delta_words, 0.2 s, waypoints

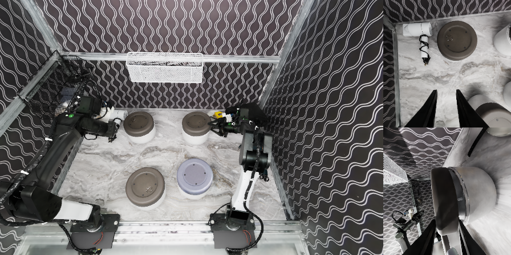R 130 757 615, -86 37 35, 34 93 -16, 39. L -352 643 489, 7 86 51, 99 -1 -12, 34. Camera 885, 2 78 62, 100 -3 0

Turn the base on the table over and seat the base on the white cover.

R left 4 up 2 away 5 cw 1 close 12 L open 1
